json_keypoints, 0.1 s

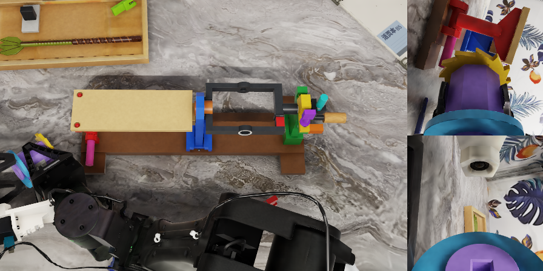R 249 232 78, 70 69 -17, 28 -5 96, 40. L 221 257 88, 39 -90 -17, 29 -6 96, 63. Camera -4 -6 834, 36 -2 -93, 1 -100 3
{"right": {"points": [164.9, 148.7, 98.2, 240.6, 233.4, 49.2, 257.5, 230.2, 106.4]}, "left": {"points": [174.3, 365.9, 108.4, 233.4, 255.1, 127.2, 209.4, 259.8, 48.0]}}

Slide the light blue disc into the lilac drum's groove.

{"right": {"points": [171.6, 153.9, 97.1, 253.7, 237.1, 68.1, 258.4, 236.8, 87.6]}, "left": {"points": [170.2, 362.3, 107.4, 218.5, 250.5, 103.7, 204.1, 253.5, 64.1]}}
